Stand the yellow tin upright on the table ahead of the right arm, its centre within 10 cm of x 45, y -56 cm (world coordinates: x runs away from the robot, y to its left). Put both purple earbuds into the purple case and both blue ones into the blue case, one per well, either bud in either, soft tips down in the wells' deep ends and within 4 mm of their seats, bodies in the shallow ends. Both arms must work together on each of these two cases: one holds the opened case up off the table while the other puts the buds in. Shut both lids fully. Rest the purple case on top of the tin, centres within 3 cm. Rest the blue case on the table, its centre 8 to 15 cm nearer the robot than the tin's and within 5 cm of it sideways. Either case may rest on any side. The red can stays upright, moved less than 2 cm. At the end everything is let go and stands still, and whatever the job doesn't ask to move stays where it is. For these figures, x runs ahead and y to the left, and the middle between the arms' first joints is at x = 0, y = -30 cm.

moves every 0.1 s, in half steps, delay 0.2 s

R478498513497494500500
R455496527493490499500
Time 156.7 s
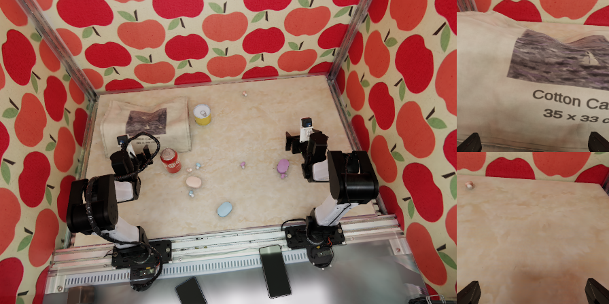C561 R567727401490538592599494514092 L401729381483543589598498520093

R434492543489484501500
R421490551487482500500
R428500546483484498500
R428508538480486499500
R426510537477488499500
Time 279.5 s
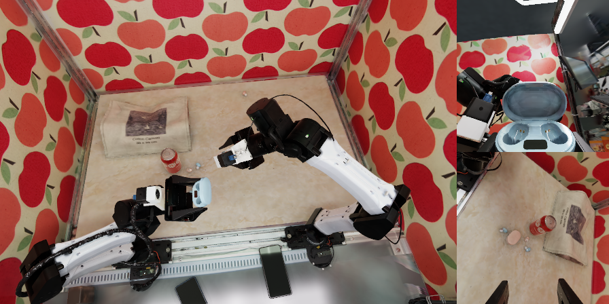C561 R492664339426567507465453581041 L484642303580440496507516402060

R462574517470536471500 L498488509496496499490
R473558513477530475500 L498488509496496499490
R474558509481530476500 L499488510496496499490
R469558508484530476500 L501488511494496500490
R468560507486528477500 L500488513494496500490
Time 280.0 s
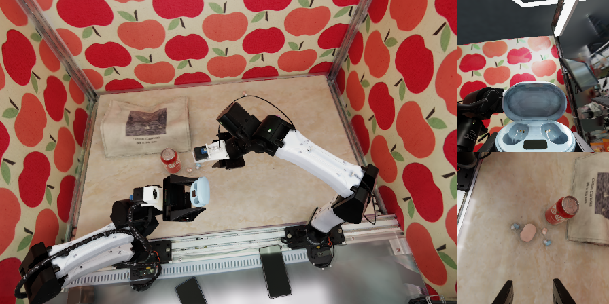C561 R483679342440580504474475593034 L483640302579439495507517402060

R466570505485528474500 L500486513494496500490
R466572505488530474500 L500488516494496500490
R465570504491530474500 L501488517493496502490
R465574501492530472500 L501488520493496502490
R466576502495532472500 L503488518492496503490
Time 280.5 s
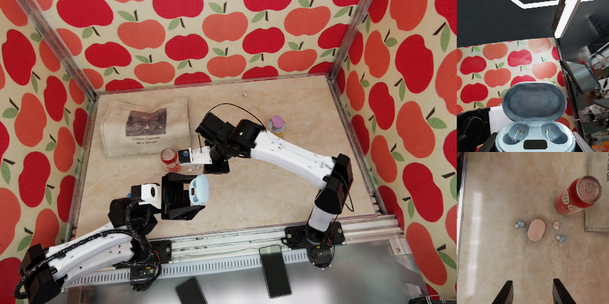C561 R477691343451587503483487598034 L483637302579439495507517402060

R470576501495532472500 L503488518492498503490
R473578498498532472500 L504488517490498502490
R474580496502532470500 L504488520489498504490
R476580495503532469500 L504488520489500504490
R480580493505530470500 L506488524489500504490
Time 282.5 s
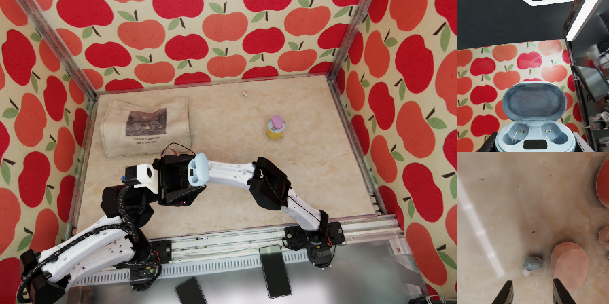C561 R458731338488598513517489598034 L484625308580441502512513402060

R516508500505502488500 L503506508493502502490
R514508502505502488500 L503506508
R513508500504502490500 L502504504
R511506499502502494500 L500502503
R508504499 L502502501
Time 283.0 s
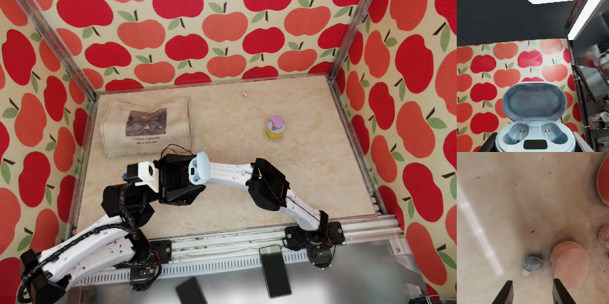C561 R458732338491598515518487597034 L484625309581441503511511401060

R504500501
hold
hold
hold
R503506500498504499500
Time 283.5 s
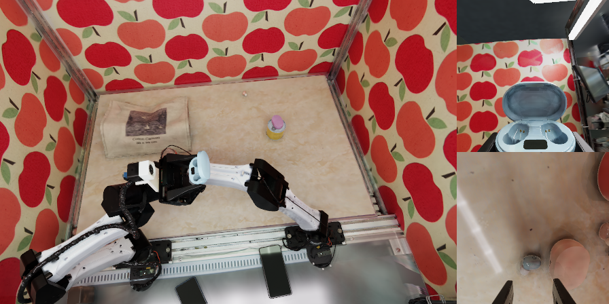C561 R459733338493598516519485597034 L484625310581442503510510401060

R503510500498510499500
R502514501500514500500
R503518503500516500500
R503522503498516499500
R502524501498516499500
R500524503498516499500
R500524503500516500500
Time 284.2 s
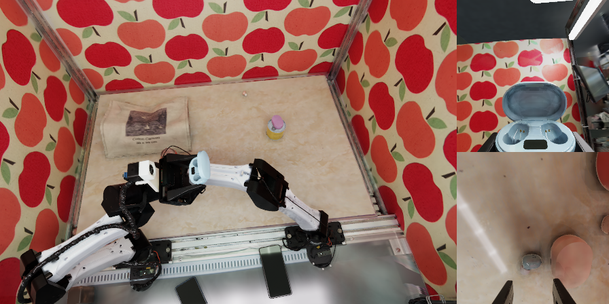C561 R460734338494598516525485596034 L484625310581442503510509401060

R499528504501512498500
R498532506500508500500
R496528505
R496528505
R493526505
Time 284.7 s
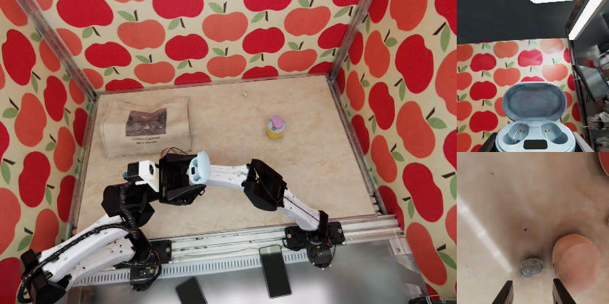C561 R460737338497599516533486593034 L484625310581442503510509401060

R493524505
R495528506
R495528506
R495524506
R495518506
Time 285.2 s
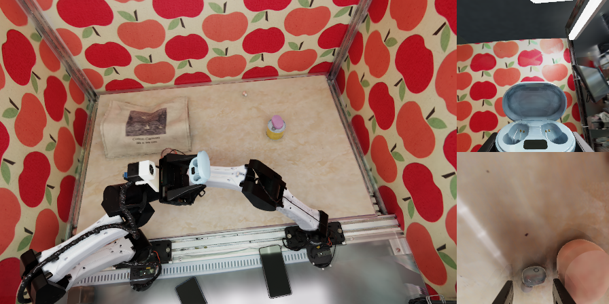C561 R460740338497599516534486593034 L484625310581442503510509401060

R495514506
R496512505
R497512503
R500508503
hold
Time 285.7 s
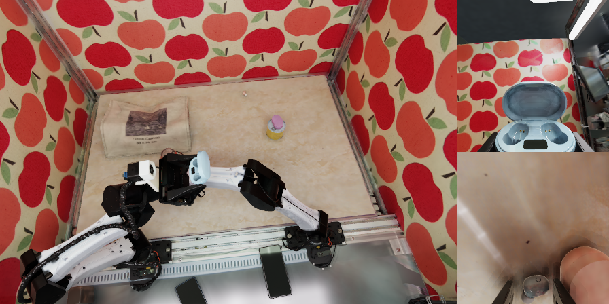C561 R460742338496599517534486593034 L484625310581442503510509401060

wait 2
R498502499500500500495
R498502499500500500495
R500502500500500500492
R502502501501500498492
R503502500501500498492
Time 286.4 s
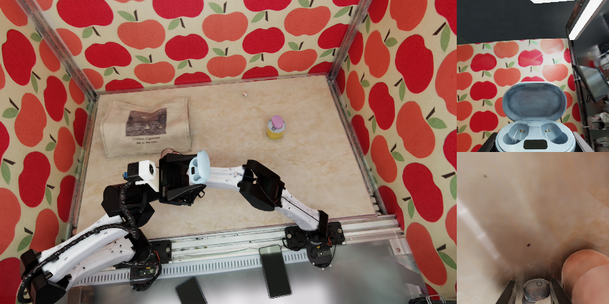C561 R459742338496599517534486593028 L484625310581442503511509401060

R503500500501500498492
R502500501501500498492
R502500501501500498495
R502500501501500498495
R503480500500500500506 L497502503500498500490
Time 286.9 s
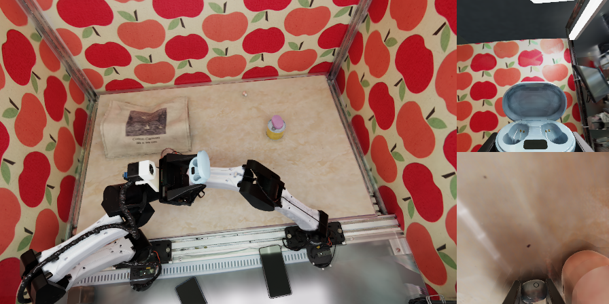C561 R459743338496599517534486593021 L484625310581442503511509401060

R503460497 L495502506500496500490
R507442495503502503500 L482506524498482496490
R508424497506504508500 L469512542495470493490
R520404501513510516500 L463520555491462492490
R530378505517512523500 L457522556492460491490
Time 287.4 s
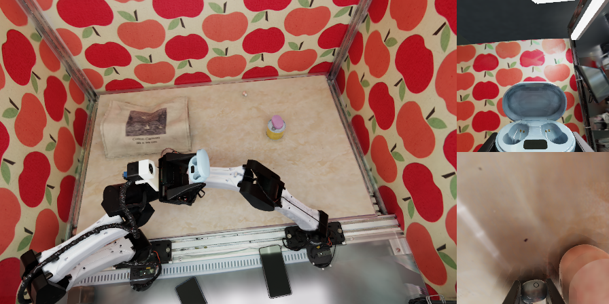C561 R461742339499599517534484593021 L483626311581441506514509401060

R527374505519512527500 L462518550492464491490
R524372512522512532500 L467522548492466493490
R528384516525514532500 L466522545492466493490
R534398516525516529500 L468522543494468495490
R534394522528518535500 L471526543494468495490
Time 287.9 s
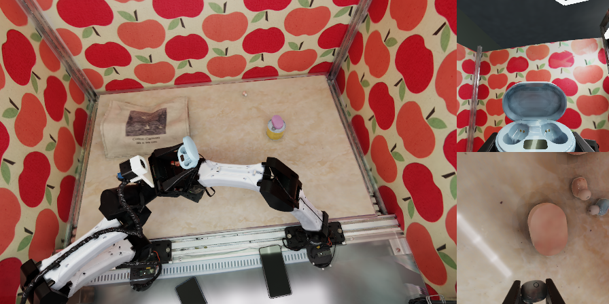C561 R469728340494596526541479589021 L476629321574438527536502407060

R533390526531518540500 L472528545495468496490
R523402522528516538500 L476524534497474497490
R519398527530516542500 L477526536497474497490
R520398528533518544500 L476526537498474499490
R529394528535520549500 L479534543497472500490
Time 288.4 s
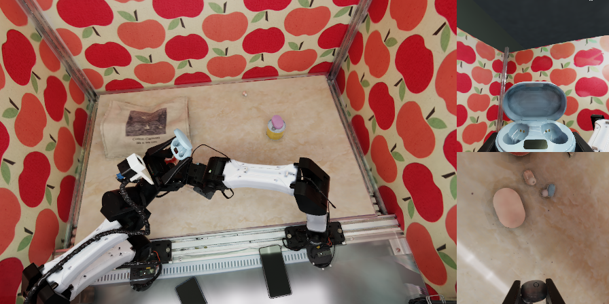C561 R479715343486590540553472580021 L471633328566438542552497415060

R525384529536520553500 L482538545496472502490
R516380527537520558500 L486538544495474503490
R513382525537520558500 L485538542496474505490
R511384520536518560500 L487538542495476506490
R510382519536518560500 L490542542495476506490
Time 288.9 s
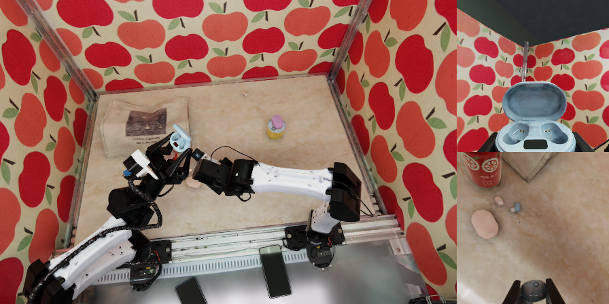C561 R487703347473577558567471569021 L469639337559441556565493424060

R508378518533518563500 L495544543495478509490
R508374515532518564500 L497546543494480510490
R508370509530518566500 L500548543494482513490
R509366508529518567500 L505552544493484515490
R509364505526516568500 L509556542493486515490
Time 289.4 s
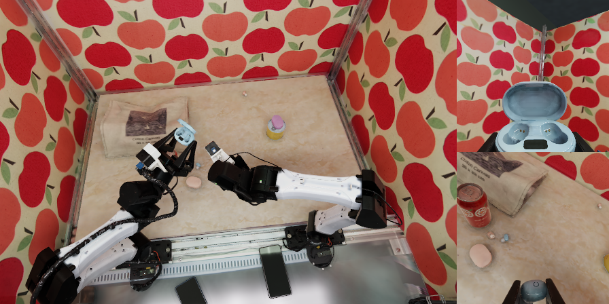C561 R491689349462556573579479557021 L469650347554451568575492434060

R512362505525516566500 L516564546493488518490
R511384502518512555500 L511548530495492515490
R507390501515508547500 L517544526497496516490
R506396502512506542500 L523542522498500517490
R503392500513506540500 L536556531496502520490
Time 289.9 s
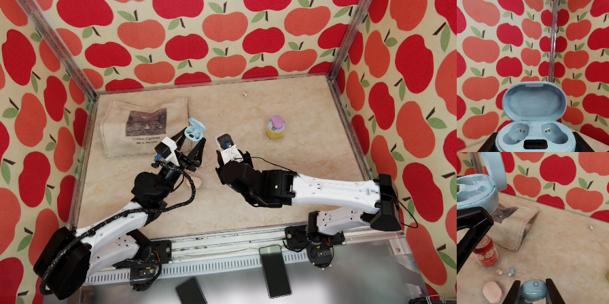C561 R492673350455535582587496549021 L473663357554465576580495441060

R503398500511504536500 L527536521498504514490
R498404506509502526500 L540518506507514514490
R494418513505500515500 L552500495511522512490
R493430518503498508500 L563504494511526515490
R495450512 L548494491512522508490
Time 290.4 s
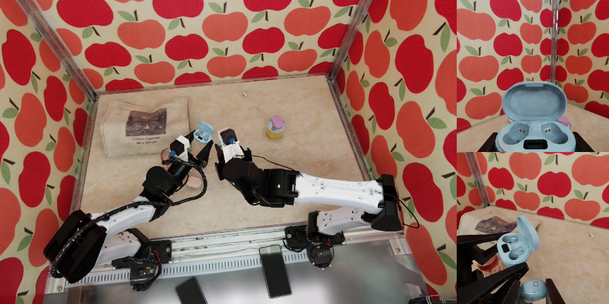C561 R491665351454527585588502547021 L478676362558479579581500441060

R499470510500494497500 L547480480516524506490
R498476509498494496500 L546470474519526503490
R496474510500494497500 L548464472520528501490
R498474509500494497500 L545466473520526499490
R499470502500492503500 L532468475517520499490
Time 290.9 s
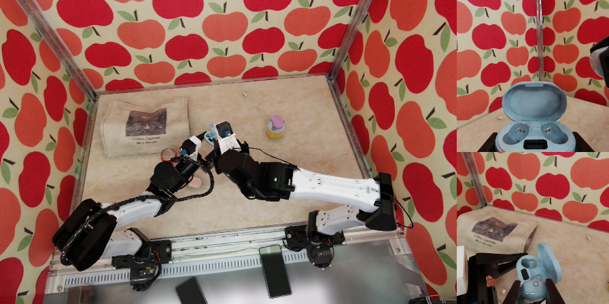C561 R489663353456529585589499546021 L485680363566484573575506434060

R500466500500494506500 L528466477518518497490
R500464500503494508500 L525462477518516497490
R500462503502494510500 L527462475517518496490
R500464503502494510500 L527464475517518496490
R500464503502496510500 L527466475517518496490
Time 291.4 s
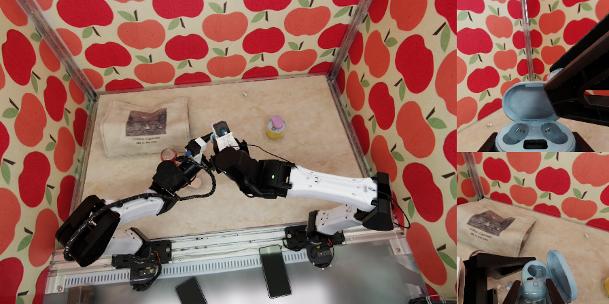C561 R489666355457534584588494547021 L490679360573483566568510427060

R498464499502496510500 L523468480517516496490
R498464499502496510500 L519468482515512495490
R498462499504496511500 L513468485514510496490
R498460499504496511500 L510468485512508495490
R498458499504496511500 L509468487512508495490
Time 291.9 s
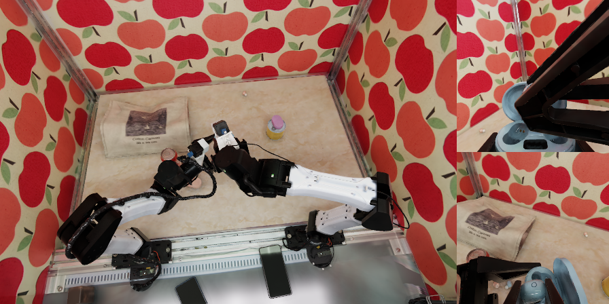C561 R489667356458535584588494547020 L492679359576482562564512424060

R500460500504496511500 L509470487512508495490
R501466498504496511500 L508474488510506495490
R503478497502498510500 L505482491508504497490
R503482497502498507500 L502492494
R501490498
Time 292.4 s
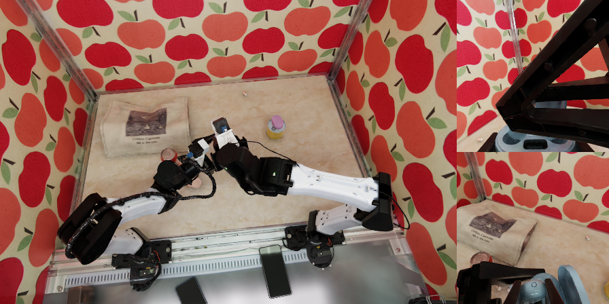C561 R489663356456533583587495548020 L493675358578478559562514423060

hold
hold
L500504503
L500504503
L500504503
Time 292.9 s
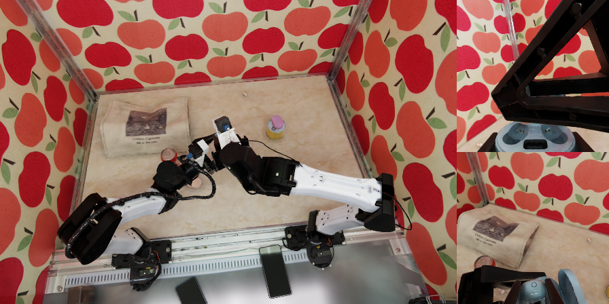C561 R489661355454531583587497549020 L494674357578476558562515423060

L500504503
L500504503
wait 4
R505510507
R508518512502500501500
R510524516
R507530517
R501526514502498501500
R500526513
R499520507
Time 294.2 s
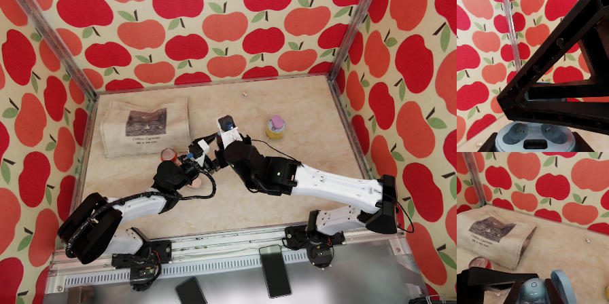C561 R491664358455530584588498548020 L494674357578476558562515423060

R499516507
R499516507
R500518506
R499520504
R499522504
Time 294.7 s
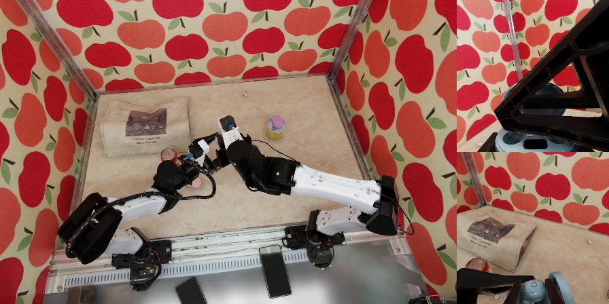C561 R491666360454529584587499549020 L494674357578476558562515423060

R499520504
R500516503
R500512503
R502512501
R502512501
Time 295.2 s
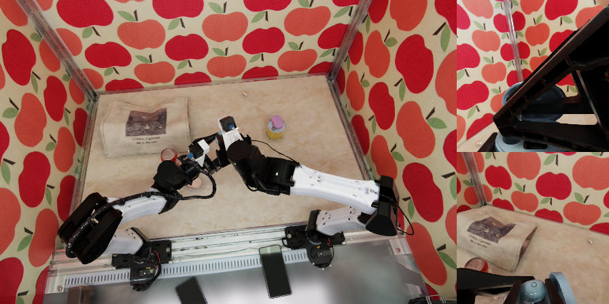C561 R491667361453529584587499549020 L494675357578477558562515423060

R502514501
R502512501
R502510501
R502504501
hold
hold
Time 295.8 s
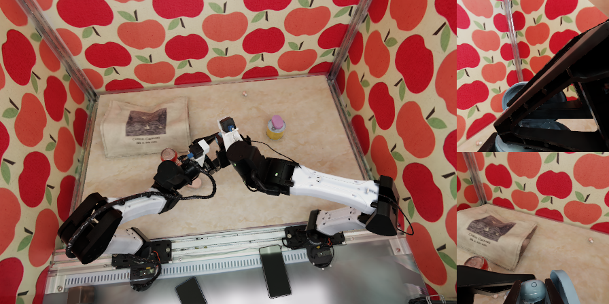C561 R491669361453529583587499549020 L494675357578477558562515423060

R502504501
R502506504
R502508504
R502508504
R502508504 L500496497
R503506503 L498496499
R503506503 L498496499
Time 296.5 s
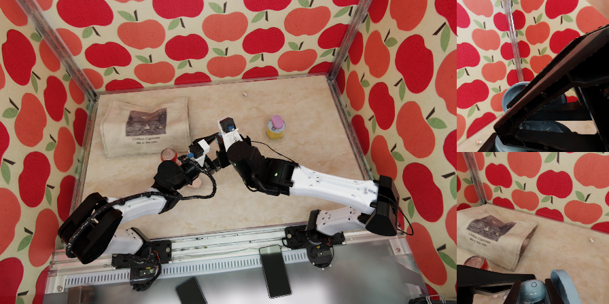C561 R491669361453529583587499550020 L494675358578478558562515423060

R503504503 L500496497
R503504503 L500496497
R503504503 L498496499
R503504503 L498496499
R503504503 L498496499
R503504503 L500496497
R503504503 L500496497
R504504501 L498496499
R504504501 L498496499
R502502501 L500496497
R502504501498502499514 L500496497
R502504501498502499506 L500496497
R506502502 L498496499
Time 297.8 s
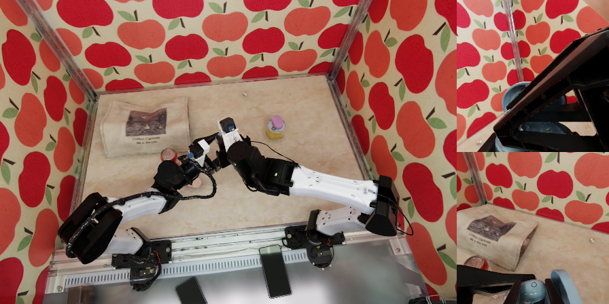C561 R491670361452529583586499550022 L494675358578478558562515423059

R512500508501506498500 L498494499
R507500504 L500496497
R507500504 L500496497
R507500504 L498496499
R507500504 L498496499
R507500504 L498496499
R506490500 L500496497
R504480493 L500496497
R501464480 L500496497
R499444470 L498496499
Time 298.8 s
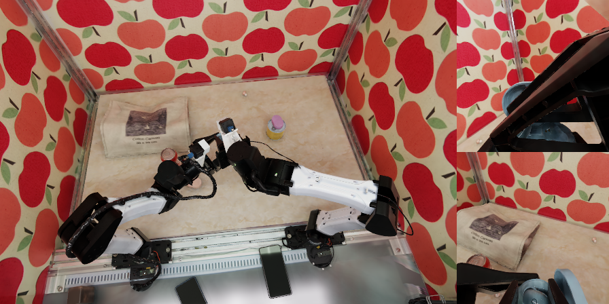C561 R490670360451530582586499551025 L494675358578478559562515423059

R493438475501496493500 L497512482500508503490
R486440480499490489500 L498536469498516506490
R477454493498478477500 L501554459495520512490
R476464506499472470500 L505566451497524516490
R478474516502468464500 L512556447500526516490
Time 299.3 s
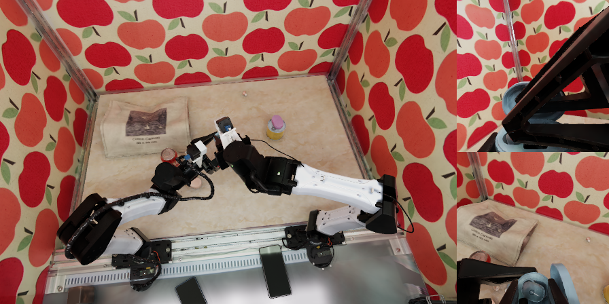C561 R490664357453534582585494552025 L493672356578472556562517423059

R473484516499460462500 L510540448504524514490
R441504491491444461500 L510536461502516513490
R428514483487436463500 L509540468501512514490
R426520481485434466500 L509546471498512514490
R426522481485432468500 L511546472495512515490
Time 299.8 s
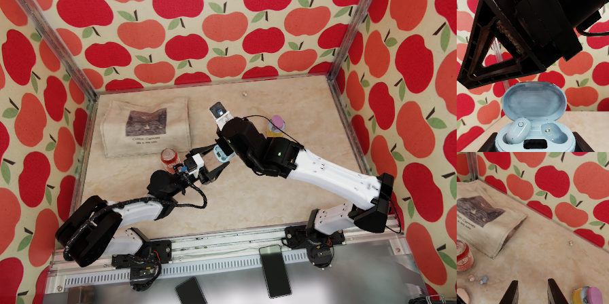C561 R492660365457544579577472557025 L493676347585471544551523417059

R425526480485430471505 L509542474494512513490
R422530480484428473505 L511538472494512513490
R420536479484428476500 L511536475492512512490
R419538480483428480500 L511536475491514511490
R420544479482426481500 L511534478490514512490
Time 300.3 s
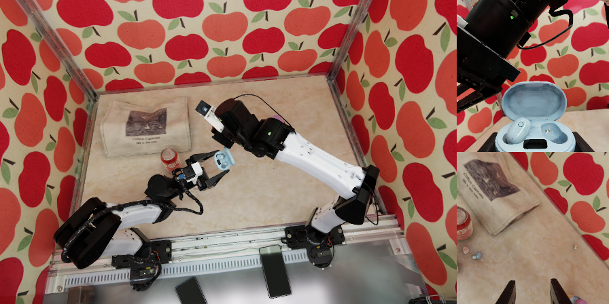C561 R488667371454561565552460575030 L493676341588470536544528415059

R422548480483426483500 L513532479488514511490
R422554477482426484500 L513526479488514511490
R424558474481426486500 L514526481487514509490
R426564473481426489500 L516524485487514509490
R427566471481426489500 L516520487487514509490
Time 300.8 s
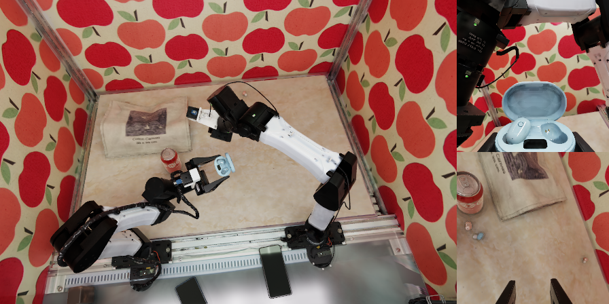C561 R482679376454576546521459589030 L494673335591467527537532413059

R431570467481426491500 L517514493488512508490
R431572464481428491500 L518504494489510506490
R435574459480428493500 L520496499490510505490
R436576458481428494500 L520490501492508506490
R437578454480428496500 L519492506492506506490
